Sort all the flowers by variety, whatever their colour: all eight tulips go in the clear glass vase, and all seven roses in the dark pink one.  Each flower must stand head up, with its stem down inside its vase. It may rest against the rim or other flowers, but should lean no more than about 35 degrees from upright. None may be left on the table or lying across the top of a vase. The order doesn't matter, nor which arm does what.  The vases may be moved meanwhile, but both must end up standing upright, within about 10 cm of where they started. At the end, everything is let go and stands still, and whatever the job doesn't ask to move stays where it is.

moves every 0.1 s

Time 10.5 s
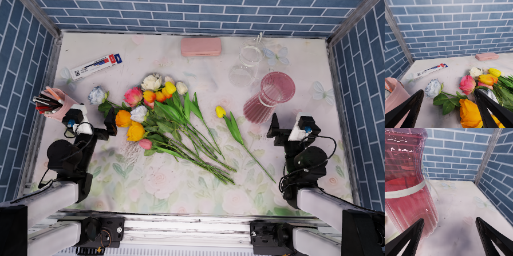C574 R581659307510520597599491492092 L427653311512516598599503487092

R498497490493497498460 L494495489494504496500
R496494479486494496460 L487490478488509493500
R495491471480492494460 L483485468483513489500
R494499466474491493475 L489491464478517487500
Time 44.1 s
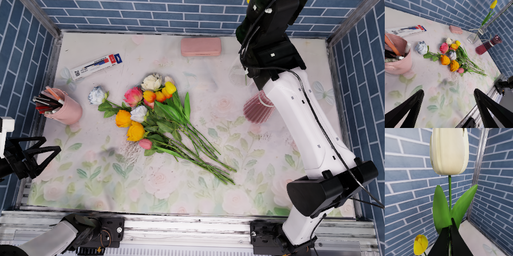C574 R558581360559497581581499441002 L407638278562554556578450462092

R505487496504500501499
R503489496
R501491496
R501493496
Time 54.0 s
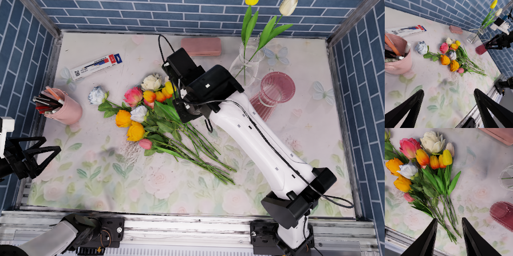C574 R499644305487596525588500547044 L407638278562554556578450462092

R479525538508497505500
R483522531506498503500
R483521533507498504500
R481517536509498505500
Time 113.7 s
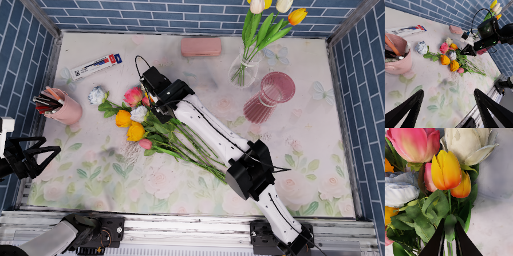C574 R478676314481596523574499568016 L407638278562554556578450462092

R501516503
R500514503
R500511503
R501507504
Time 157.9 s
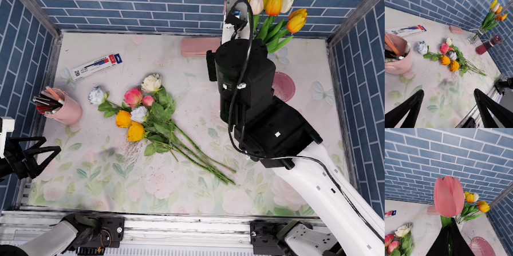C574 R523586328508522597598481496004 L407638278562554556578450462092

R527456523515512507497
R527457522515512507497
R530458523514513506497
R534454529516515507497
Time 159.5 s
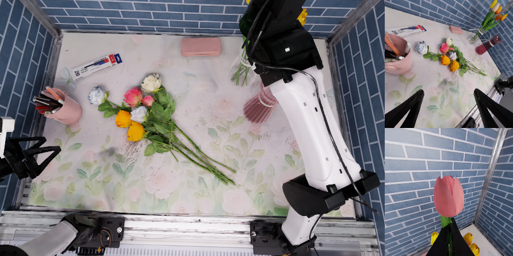C574 R549568358545498589589498455004 L407638278562554556578450462092

R515486508507504502497
R515485507507504502497
R513483505507503502497
R513483504507503502497
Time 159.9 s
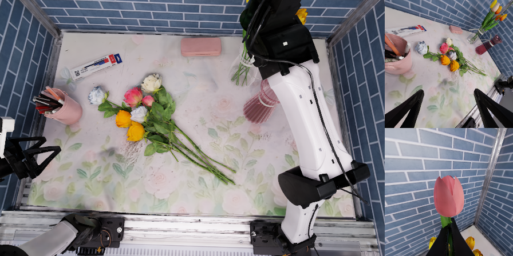C574 R551569362547497588588499453004 L407638278562554556578450462092

R514484504506503502497
R513485503506503502497
R512486501505502501497
R510488499504502501497
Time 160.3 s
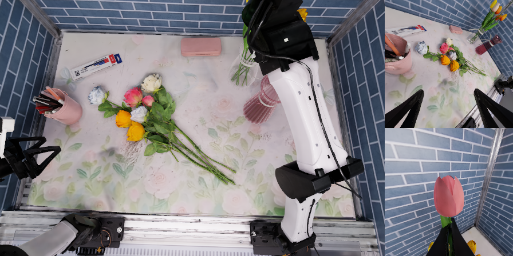C574 R552569364548496588588500452004 L407638278562554556578450462092

R509487497504501501497
R508487497504501501497
R508487497504501501497
R507487497504501501497
R505488497504501501497
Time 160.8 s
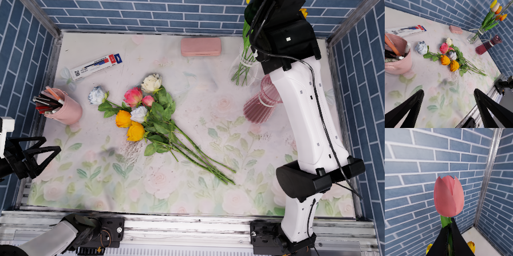C574 R554568364549495587587501451004 L407638278562554556578450462092

R503488497503500501497
R501491497
R500496499
R499504501
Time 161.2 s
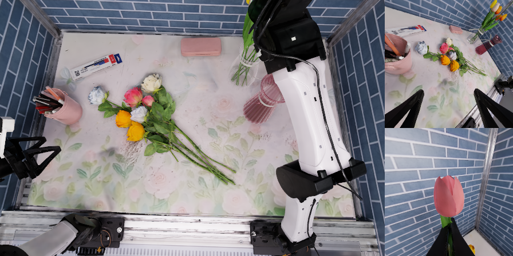C574 R555564362549492587587504451004 L407638278562554556578450462092

R499506502
R499506502
R499506502
R499506502
R499506502
R499505502
R499504501
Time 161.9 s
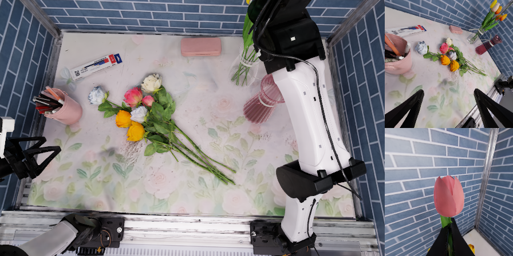C574 R555565363549493587587503451004 L407638278562554556578450462092

R500503501
hold
hold
hold
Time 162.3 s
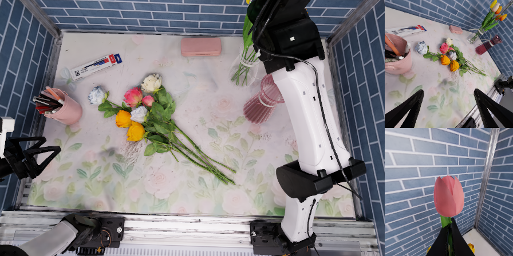C574 R555566363549493587587502451004 L407638278562554556578450462092

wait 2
R500511500502500500497
R499523500503500501497
R500531497503500501497
R502515490509500504497
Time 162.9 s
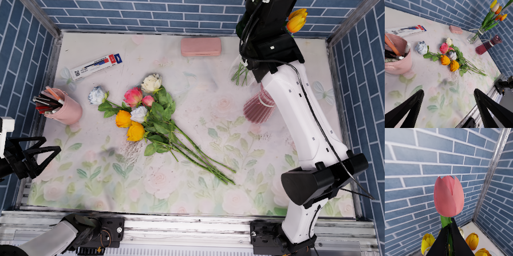C574 R553587367549501587587493451004 L407638278562554556578450462092

R505484485514500506497
R505476482516500507497
R504479482516500507497
R504481483514500505497
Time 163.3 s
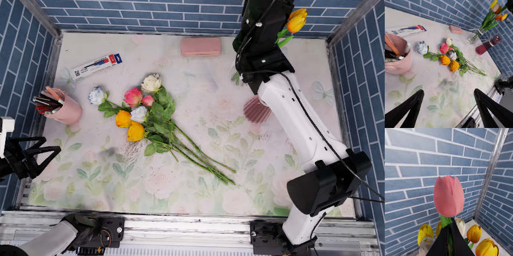C574 R553594365549499587587496451004 L407638278562554556578450462092

R501492486512500505497
R499499487511500505497
R500494487510500504497
R500496486510500504497
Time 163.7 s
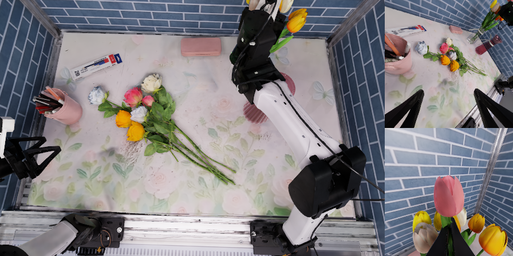C574 R554604364549498587587496451004 L407638278562554556578450462092

R500497486511501505497
R500492486510501505497
R498499488509500504497
R496505488509500504497
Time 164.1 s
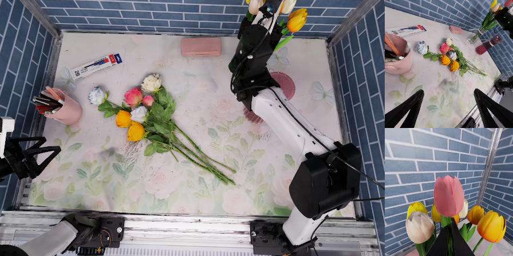C574 R555610362550496587587498450004 L407638278562554556578450462092

R495504489508500504497
R494503491507500503497
R493500493508500504497
R493502494506500503497
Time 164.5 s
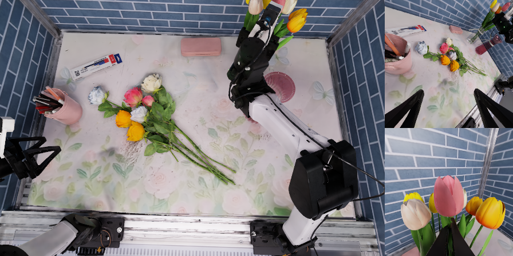C574 R555615360550494586587501450004 L407638278562554556578450462092

R493505495505499502497
R493502496504499502525
R493499497503499502525
R493497498503499502518
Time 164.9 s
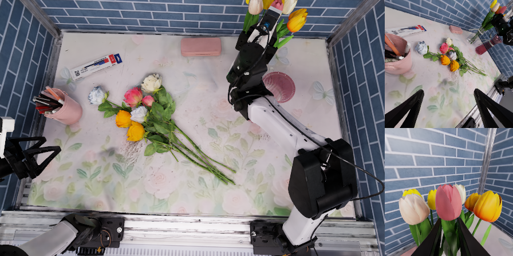C574 R555616360550493586587502450027 L407638278562554556578450462092

R493497498503499502500
R493497498
R493497498
R487497485
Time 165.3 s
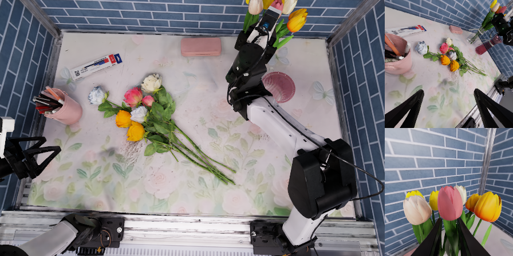C574 R553616359550492586587503451028 L407638278562554556578450462092

R482497473
R480494462
R487480466
R491467464503499502500
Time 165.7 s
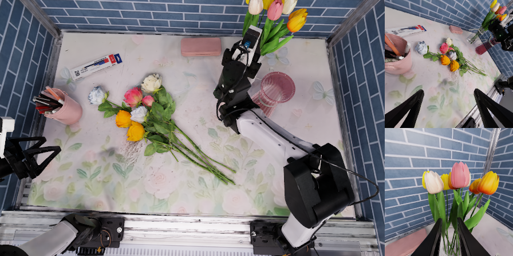C574 R544622351547496588588499453028 L407638278562554556578450462092

R492465462500498502500
R489473457495496500500
R481482458489491499500
R480491460484488497500
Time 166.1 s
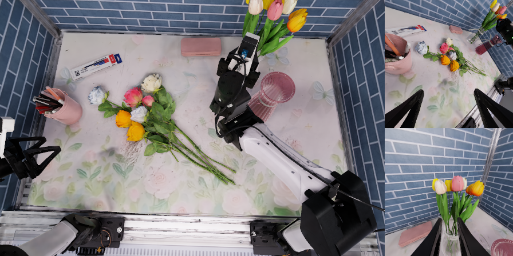C574 R538615339541500591591497459028 L407638278562554556578450462092

R482499464480486495500
R483504466478485494500
R482509468476483494500
R481511467475482494500
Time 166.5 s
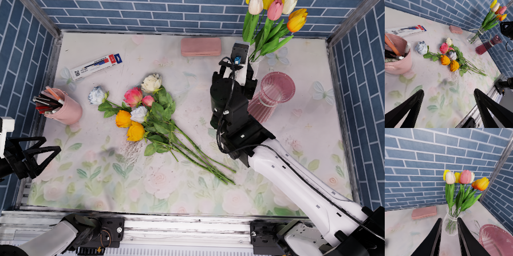C574 R532617329527517595596486475028 L407638278562554556578450462092

R481509467475482494500
R480503467476482496500
R481499467477482497500
R482499466477482497500
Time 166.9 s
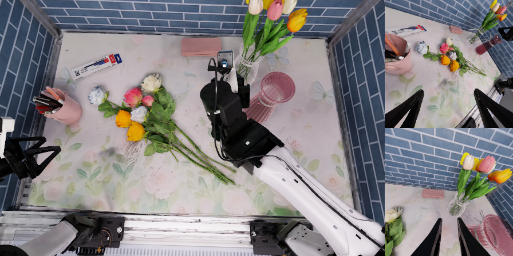C574 R524621321512538591597477496028 L407638278562554556578450462092

R483501465477482497500
R484502464477482497500
R484502463477482497500
R485503463477482496500
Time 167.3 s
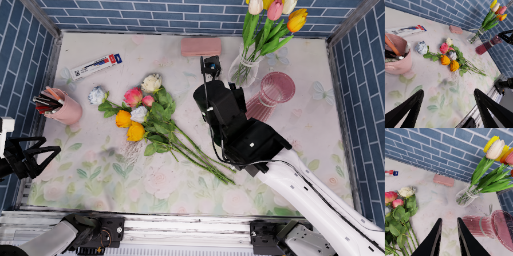C574 R518624313499558582595475518028 L407638278562554556578450462092

R484505464476482496500
R484509464476482495500
R484515465475481493500
R485518464474480492500
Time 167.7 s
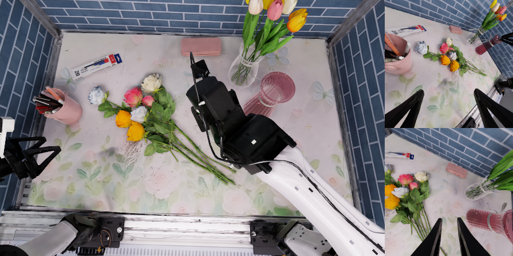C574 R512626305489573567590479538028 L407638278562554556578450462092

R485516463474480493500
R486514463475480493500
R487512463476481494500
R490510466478483495500
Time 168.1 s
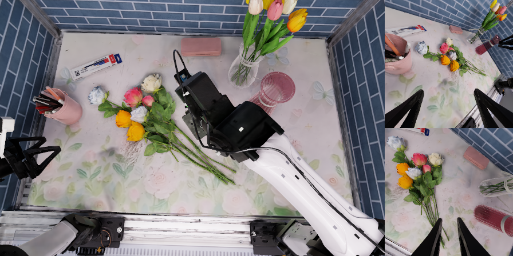C574 R506630299483586549582484555028 L407638278562554556578450462092

R493508469481485495500
R498504476486489496500
R498502478489490497500
R499500481490491498500
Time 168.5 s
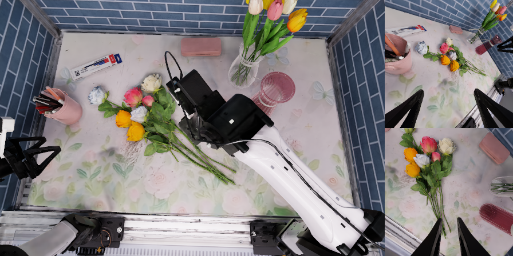C574 R503634293482592534575490566028 L407638278562554556578450462092

R498499482490492498500
R497499483491492498500
R497500483491492498500
R498500483491492498500
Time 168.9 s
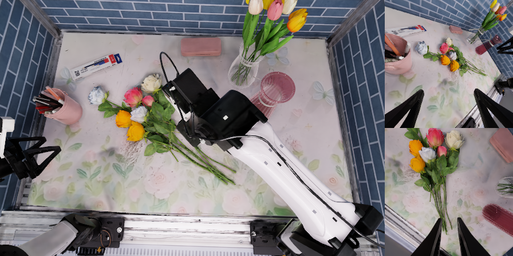C574 R502635290482595526571494570028 L407638278562554556578450462092

R499498485492494498500
R500497488494495499500
R502496489495496499500
R503495490496497500500
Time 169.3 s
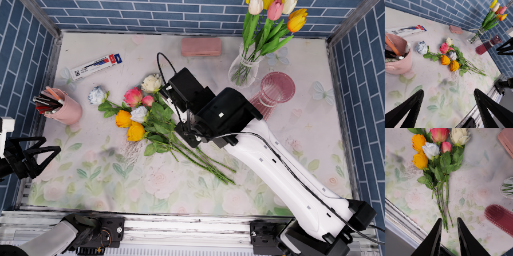C574 R501636289482596522569496572028 L407638278562554556578450462092

R502495492497497500500
R502495493497498500500
R502495494
R502497496
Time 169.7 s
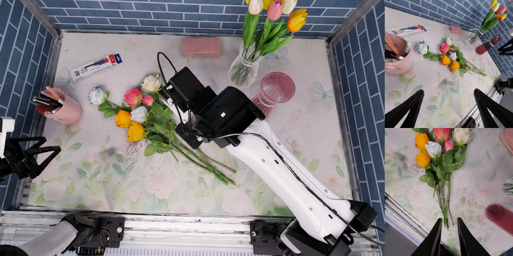C574 R501634287481596520568498574028 L407638278562554556578450462092

R502500497
hold
hold
hold
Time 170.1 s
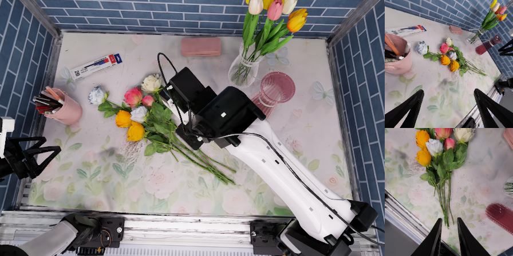C574 R501634286481596519567498574028 L407638278562554556578450462092

hold
R495513506500500499489
R489527510499500499489
R484539514499501498493
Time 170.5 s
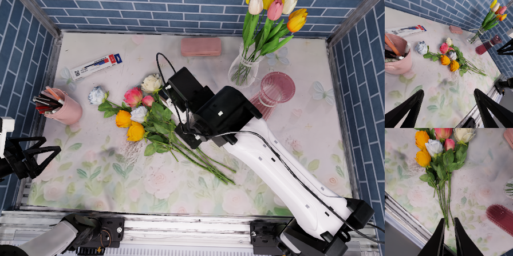C574 R500637288482597518567499574017 L407638278562554556578450462092

R487536512
R486537513499501498500
R484535514
R482540516500501499500
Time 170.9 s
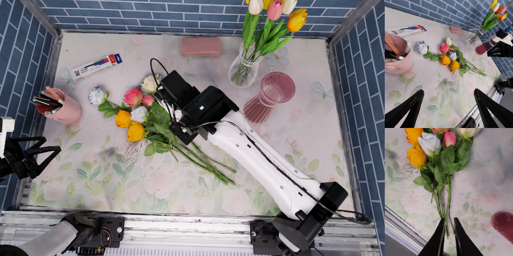C574 R496648292484597516567499574017 L407638278562554556578450462092

R486535512
R486537512
R486536512500501499500
R484541514
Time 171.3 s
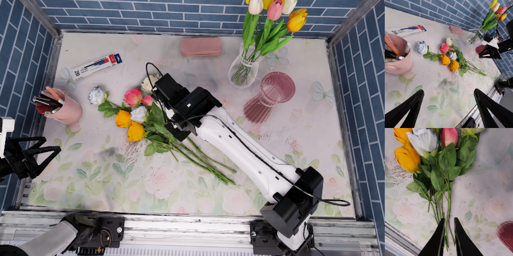C574 R492659295485598515567499574017 L407638278562554556578450462092

R487535511
R489535509
R491530508
R492531507
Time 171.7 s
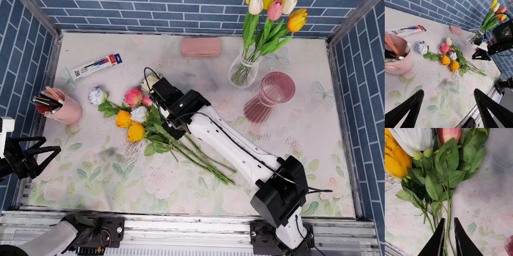C574 R490668298486598515567499574017 L407638278562554556578450462092

R494528505
R495527503
R496523502
R497520502
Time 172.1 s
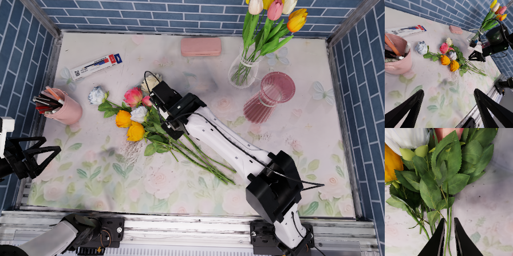C574 R488674299485598515567499574017 L407638278562554556578450462092

R498520501
R499519501
R500517500
R500516500
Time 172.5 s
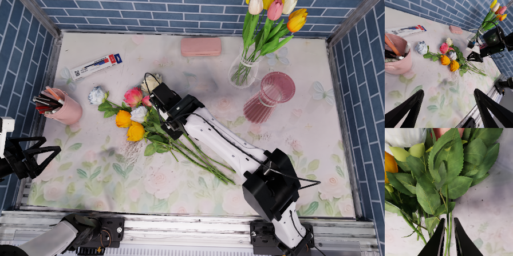C574 R488677300485598516567499574017 L407638278562554556578450462092

R500516499
R499516500
R498516500
R498514499
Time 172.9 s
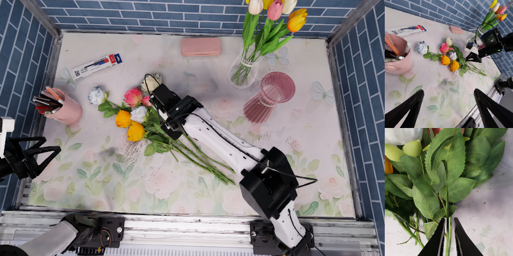C574 R487680300485598515567499574017 L407638278562554556578450462092

R499510499
R498506500
R499504501
R499504500
R499504500
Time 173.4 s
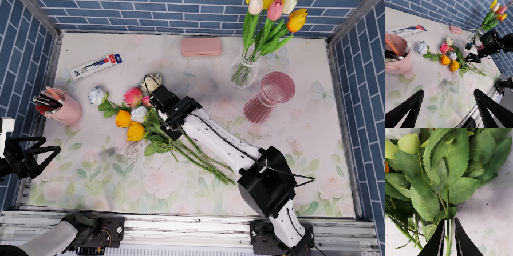C574 R487681300485598515567499574017 L407638278562554556578450462092

R499504500
R500505500
R501504500
R502503499
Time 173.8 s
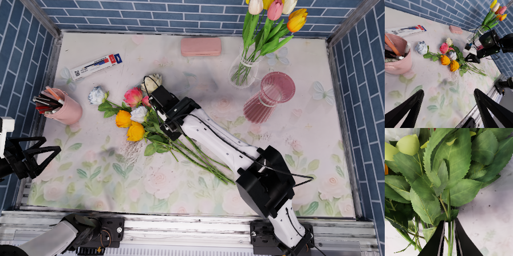C574 R486682300485598515568499574017 L407638278562554556578450462092

hold
hold
hold
hold
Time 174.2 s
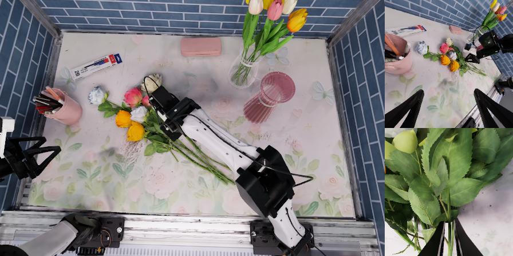C574 R487682300486598515568499574017 L407638278562554556578450462092

hold
hold
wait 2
R499498502500500500484
R499497502501500500484
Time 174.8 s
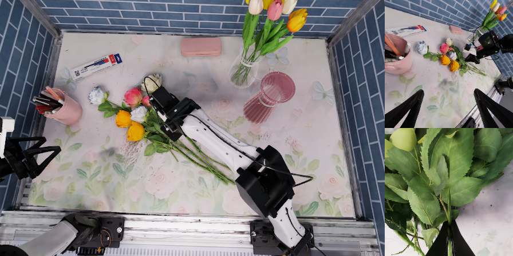C574 R487682300486598515568499574004 L407638278562554556578450462092

R500480501504500504500
R501462500508500508500
R504439498513500514500
R502417499519500520500
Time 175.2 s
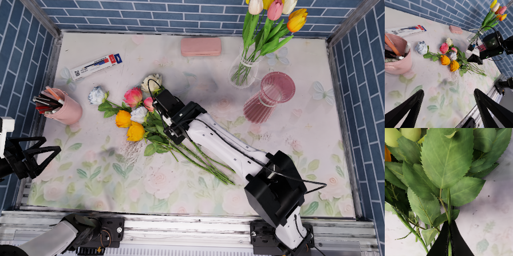C574 R490677296483597518568499574003 L407638278562554556578450462092

R496426505518500519498
R496424505519500521498
R500429501519500521498
R511427496519502519498
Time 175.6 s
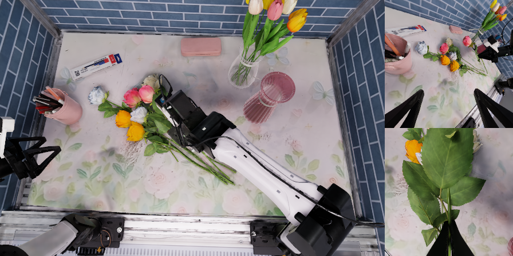C574 R492658295468589533568497573003 L407638278562554556578450462092

R514414499522504521498
R505428506519504518498
R512433513519509514498
R519439518518514510498
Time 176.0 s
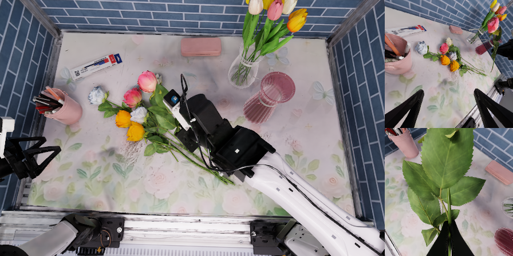C574 R495638294457576549571495570003 L407638278562554556578450462092

R529435519519519508498
R534424519522521509498
R538418520523523510498
R528436517518518508498
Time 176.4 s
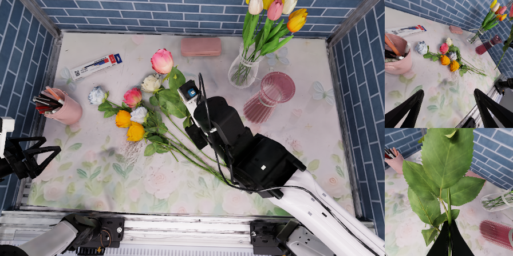C574 R503622297464564567582488556003 L407638278562554556578450462092

R529434519519518509498
R535431520520519509498
R543420521523522510498
R535427518520518510498
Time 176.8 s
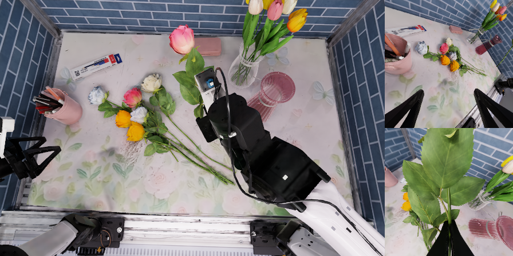C574 R510612300472556578588483543003 L407638278562554556578450462092

R538423517522518511498
R543424518522519511498
R536438515518516509498
R542431516521517510498
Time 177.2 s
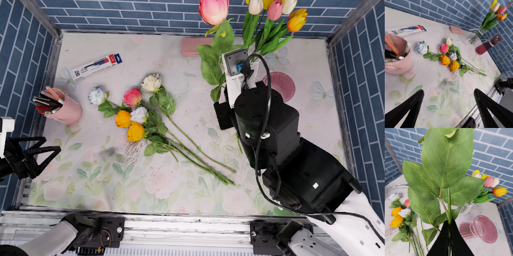C574 R521597305484542589595482525003 L407638278562554556578450462092

R548425516523518511498
R541435513520515509498
R548429513522516509498
R552427513523516509498
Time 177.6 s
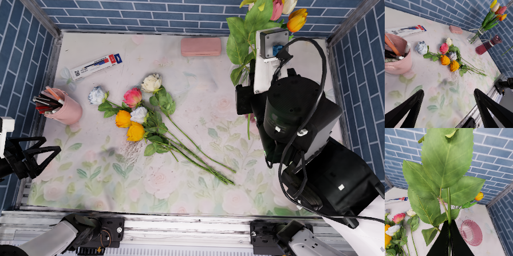C574 R532586310496530595598485509003 L407638278562554556578450462092

R543438510519513508498
R549433510521514508498
R551430510523515508498
R541438506520511507498
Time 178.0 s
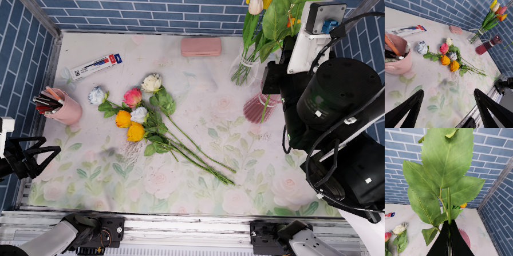C574 R546575315508518598599488494003 L407638278562554556578450462092

R541442508520511507498
R534449509518509506498
R533453511517509505498
R529458510515507504498
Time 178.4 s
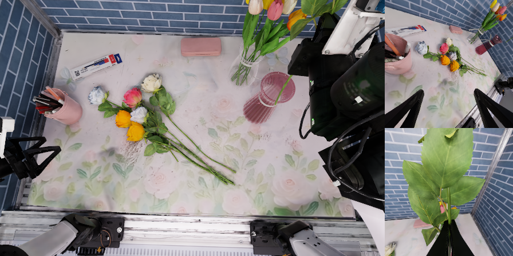C574 R557567319518508598598493482003 L407638278562554556578450462092

R519467511513505503498
R514474512511503502498
R511477512510502502498
R510478510510501502498
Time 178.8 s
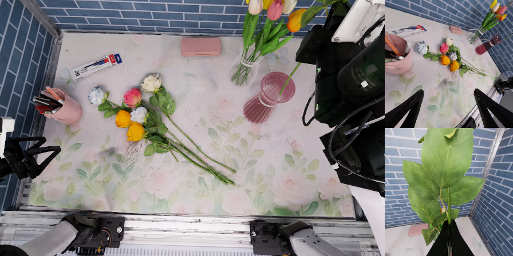C574 R561567323523505597597494478003 L407638278562554556578450462092

R509476507510500502498
R508476506510500502498
R508479507509500502498
R507481508508500501498
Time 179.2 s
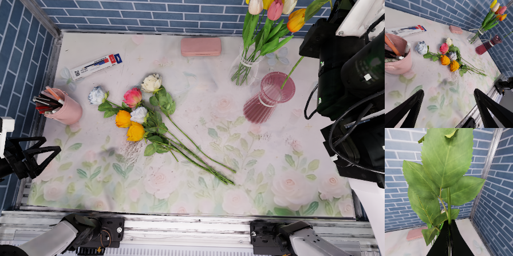C574 R563566326523503597597496477003 L407638278562554556578450462092

R507482507508501501498
R505480503508500501498
R504479500508500501498
R504479499507500501498
